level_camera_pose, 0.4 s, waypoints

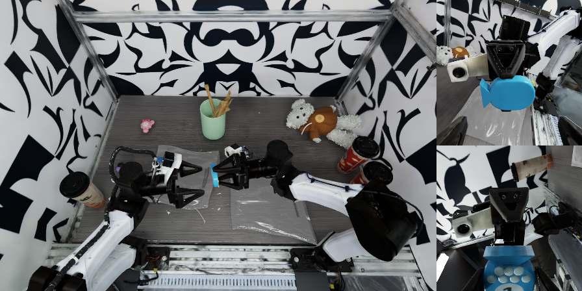R -1 620 290, -99 2 -17, 7 96 -28, 47. L -57 621 274, 99 1 13, 13 -30 -95, 88. Camera 854, 0 84 54, 100 0 0
R500655323401502483507596472047 L486655318599501513513470405088

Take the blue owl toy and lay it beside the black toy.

R500655323401502483507596472037 L491655320599501516516472405088
